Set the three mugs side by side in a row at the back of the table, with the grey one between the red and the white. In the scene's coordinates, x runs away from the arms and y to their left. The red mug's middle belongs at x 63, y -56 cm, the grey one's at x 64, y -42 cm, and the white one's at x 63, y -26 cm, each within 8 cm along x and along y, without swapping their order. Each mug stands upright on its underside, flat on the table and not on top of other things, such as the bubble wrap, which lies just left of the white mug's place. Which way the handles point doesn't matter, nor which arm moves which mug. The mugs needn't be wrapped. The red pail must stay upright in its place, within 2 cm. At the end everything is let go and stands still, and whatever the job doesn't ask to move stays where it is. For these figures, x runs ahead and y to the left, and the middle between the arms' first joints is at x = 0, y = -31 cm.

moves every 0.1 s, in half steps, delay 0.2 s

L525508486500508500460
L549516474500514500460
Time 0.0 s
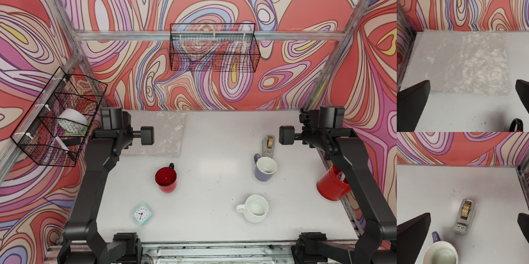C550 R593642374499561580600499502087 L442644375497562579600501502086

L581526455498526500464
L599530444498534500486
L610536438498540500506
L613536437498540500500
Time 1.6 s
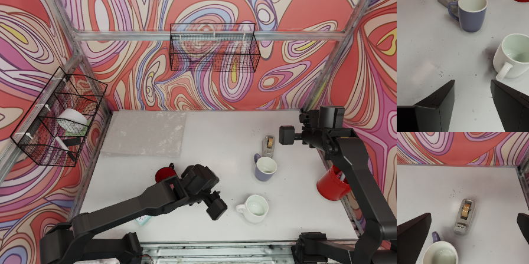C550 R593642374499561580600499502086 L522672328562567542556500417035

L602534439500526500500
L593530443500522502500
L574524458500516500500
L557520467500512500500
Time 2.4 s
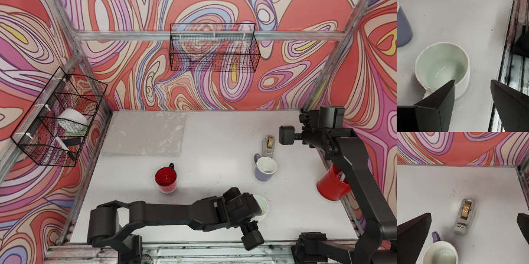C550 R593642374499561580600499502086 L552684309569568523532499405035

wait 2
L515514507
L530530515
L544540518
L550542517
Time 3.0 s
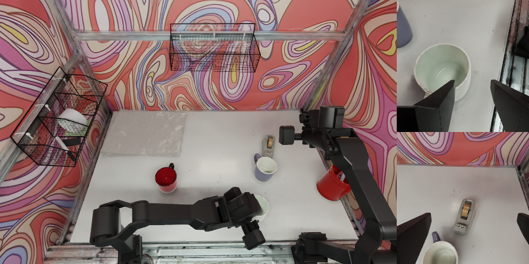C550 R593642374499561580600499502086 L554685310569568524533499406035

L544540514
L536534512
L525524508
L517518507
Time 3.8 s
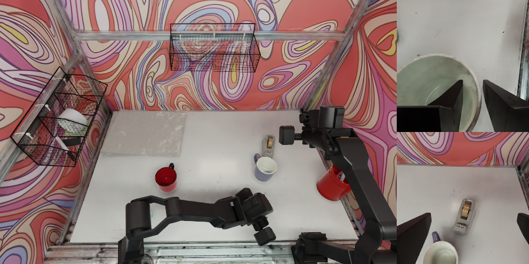C550 R593642374499561580600499502086 L566697315569568524533499406014

L500502498500500500493
L498502500500500502493
L498486502
L498468502
L493446515500496498493
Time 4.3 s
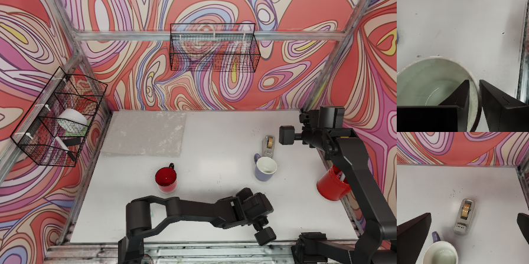C550 R593642374499561580600499502086 L566697315569568524533499406008

L491432529500492498494
L494456523500494498494
L497482508500498498494
hold
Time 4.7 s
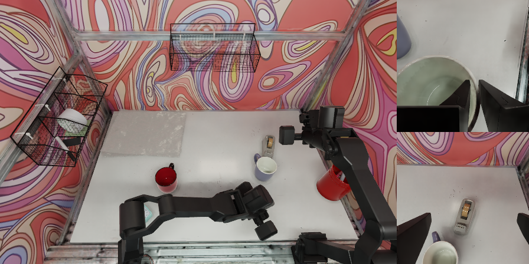C550 R593642374499561580600499502086 L564688318568569525536499407006

L502494500
L502492502
L502492500
L502496502
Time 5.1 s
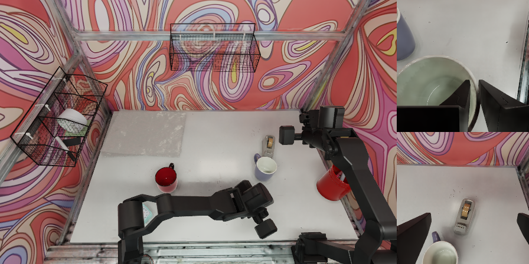C550 R593642374499561580600499502086 L564688318568569526536499407006

L502496500
hold
hold
hold
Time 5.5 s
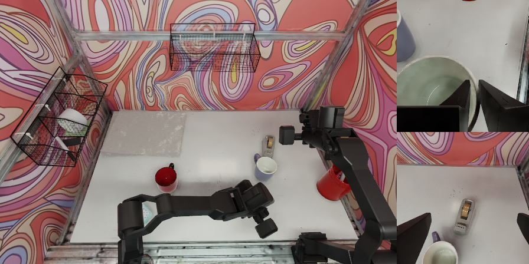C550 R593642374499561580600499502086 L564687318568569526536499407006

L487488528500494500494
L476476557500486500494
L463482595500478500494
L453498616500472500494
L450508623500470500494
L450514623500470500494
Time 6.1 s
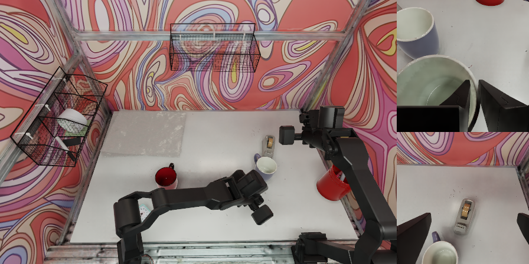C550 R593642374499561580600499502086 L559684332565569533546499411006

L452508622502472500494
L452504624500472500494
L452498624500472500494
L452496624500472500494
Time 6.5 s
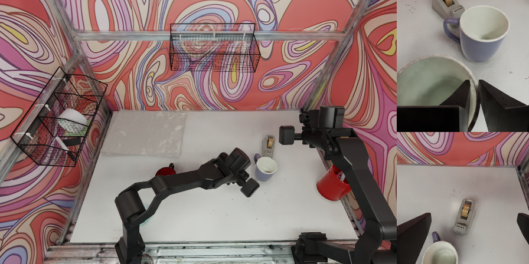C550 R593642374499561580600499502086 L549686357557569546564499423006

L452494624500474500494
L450492623500476500494
L450492621500478500494
L452494622500478500494
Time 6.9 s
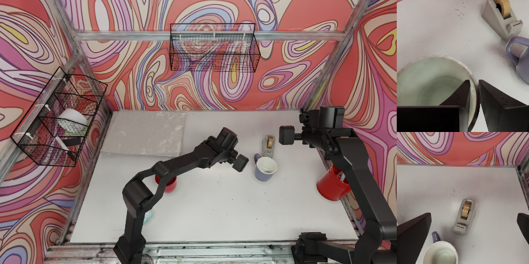C550 R593642374499561580600499502086 L539685382547569556577499436006

L452500622500478500494
L450498623500478500494
L453508616500482500494
L456512610500484500494
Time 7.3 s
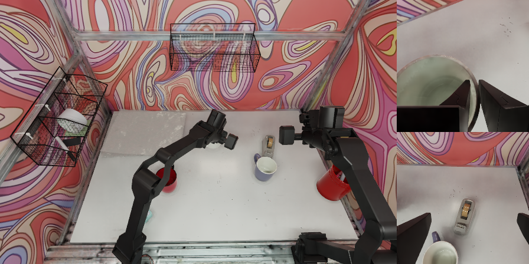C550 R593642374499561580600499502086 L530685406537569562586499449006

L469528586500488500494
L476534567500490500494
L488538543
L493536527
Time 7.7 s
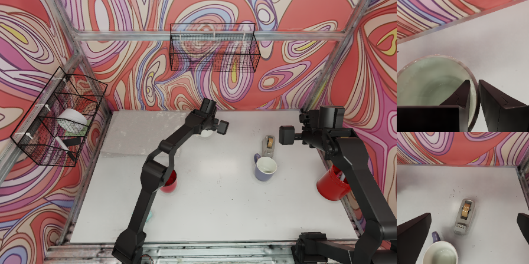C550 R593642374499561580600499502086 L521689427530569566591499459006

L498528514
L501522506
L502510502
L502504500
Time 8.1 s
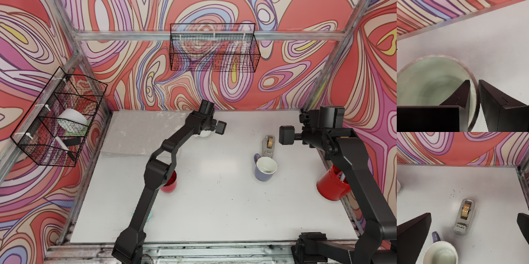C550 R593642374499561580600499502086 L520695431529569566592499461006

L500506500
L500504500
L500506500
L500506500
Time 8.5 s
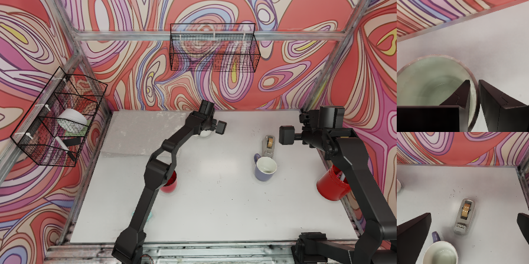C550 R593642374499561580600499502086 L520696432529569567592499460006

hold
L498504500
L500502500
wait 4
R475508494500492500460 L500498500500498500529
R449516487498484500460 L498498500500498500529
R412524479496472499463 L500496498500500500523
R389530470496466499485 L500494500
R376536466496462499506 L494468489
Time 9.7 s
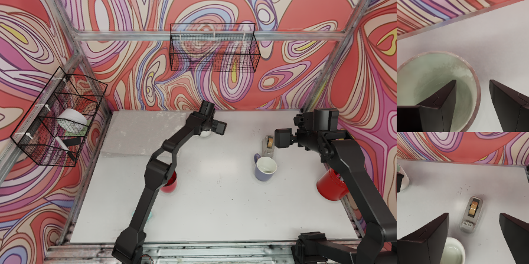C550 R586645372493562579600499510039 L520696432529569566592499460034

R376536466494462499500 L486448475
R376534468494462499500 L458428462502498500500
R376536468494462499500 L435418456502496500500
R376538468492464497500 L400436466500488500500
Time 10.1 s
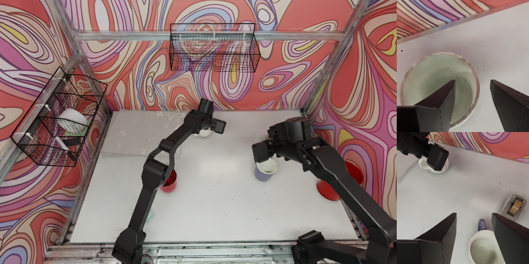C550 R562652365474564572593499535035 L518690428529569566592500461035

R376538466493466495500 L383452475500484498500
R376536466495468495500 L365470482500482500500
R376536466494468497500 L361474484500480500500
R378536468495472495500 L367478485500480500500
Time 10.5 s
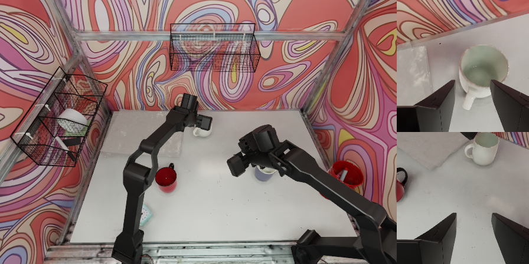C550 R537660358459569560582499558035 L497678423523569569595499469035

R376536468493472495500 L373480486500478498500
R374534466495474495500 L400482489502482500500
R376534468495478495500 L426486491502486500500
R376536466497478495500 L465492494500494500500
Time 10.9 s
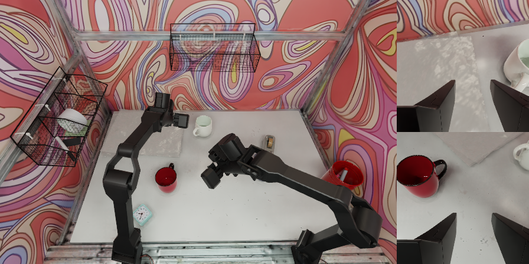C550 R512667352451573547568499573035 L471674420513569571599499483035

R378536468497480495500 L490496496
R386534470497482495500
R393530473498484498500 L502496500
R418524480498488498500
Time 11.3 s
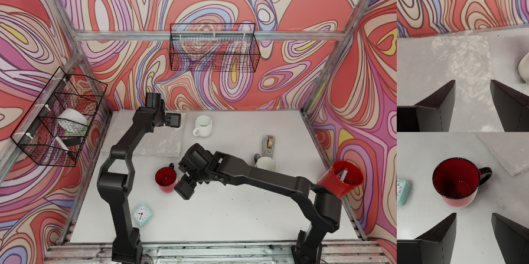C550 R487675345447576537556499583035 L464673419510569572599499487035

R438518485498492498500
R467508490
R489502496
hold
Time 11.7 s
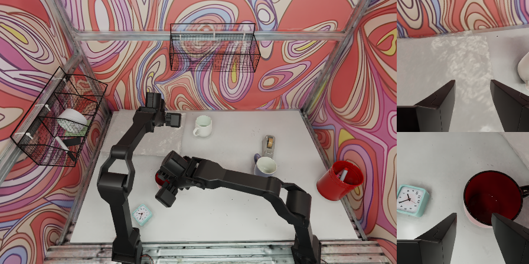C550 R472680341446578532550499587035 L464673419510569572599499487035

hold
hold
hold
hold
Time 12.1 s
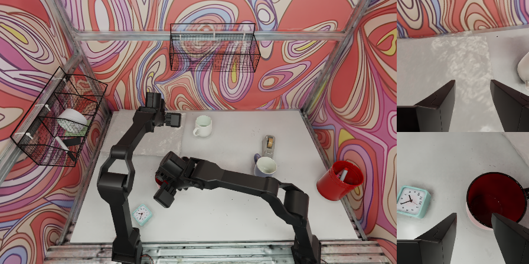C550 R472680341446578532550499587035 L464673419510569572599499487035

R489518506
R478536512
R469552517
R462556518
R466548518
R473540518
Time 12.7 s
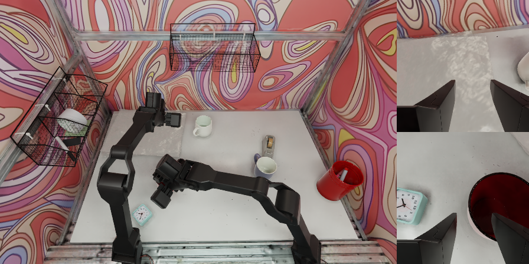C550 R467688343446578532550499587035 L464673419510569572599499487035

R480526513
R484518509
R491510505500500500465
R498506502500500500465
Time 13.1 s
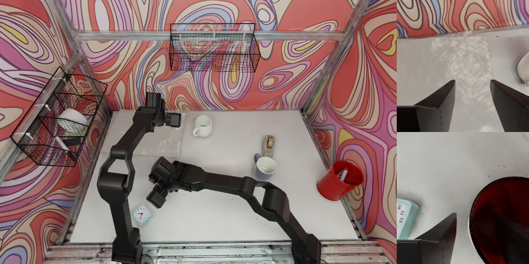C550 R462696346446578532550499586035 L464673419510569572599499487035

R500500502500500502481
R500500500500500500494
R500502500500500500494
R500502500500500500494
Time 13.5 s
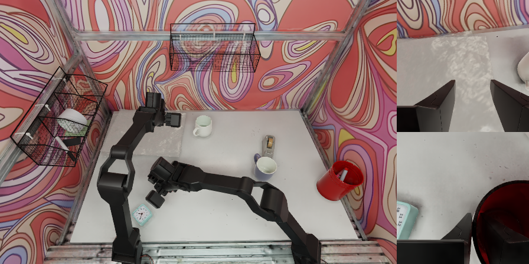C550 R461696346446577532550499586006 L464673419510569572599499487035

R504484503
R506466501
R514448511500502500494
R524434523502506502495
R517454517
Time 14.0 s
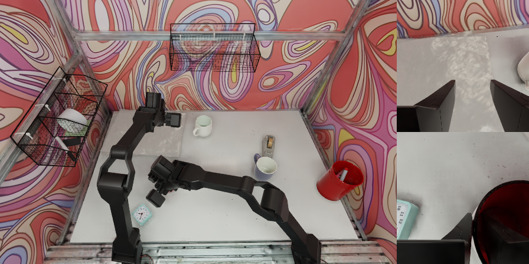C550 R462694346447579532551499586006 L464673419510569572599499487035

R503482505
R496496499
R498494500
R498492500
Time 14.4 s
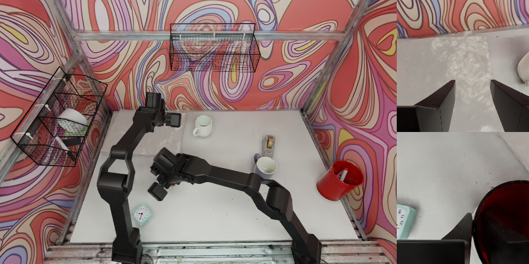C550 R465687349447578533553499585006 L464673419510569572599499487035

R500494502
R498494502
R500496502
hold
